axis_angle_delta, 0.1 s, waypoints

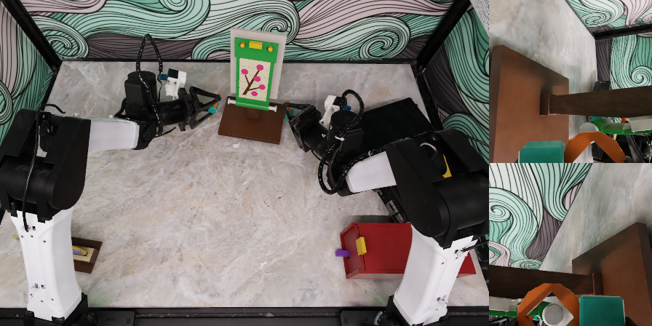R 480 -128 86, 81 53 -25, -6 -34 -94, 59. L 508 68 87, 43 -86 -28, -6 -34 94, 59. Camera 11 -5 708, 47 -1 -88, 0 -100 1

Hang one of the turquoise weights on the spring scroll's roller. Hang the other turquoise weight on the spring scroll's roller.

right position: 0.0 0.0 0.0; rotation: -0.87 -0.49 -0.01 0.6; gripper: 1.9
left position: 1.2 -1.3 -0.2; rotation: 0.06 -0.31 -0.95 1.6; gripper: 1.9
